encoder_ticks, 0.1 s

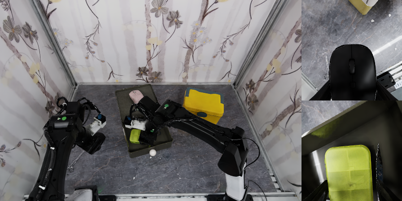R joints 53 114 108 -64 -8 -23, 252 80 175, 7 36 -93, 98 -20 0, 75. L joints 5 67 67 -81 9 36, 202 301 191, 17 -11 -98, -53 -85 0, 60. Camera -119 61 886, 63 -1 -78, -1 -100 1
2649,3340,3279,1320,1952,1782,75,2106,2810,2815,1127,2147,2458,60

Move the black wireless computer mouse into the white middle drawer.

2648,3367,3411,1177,1953,1765,74,2106,2810,2815,1127,2147,2458,46
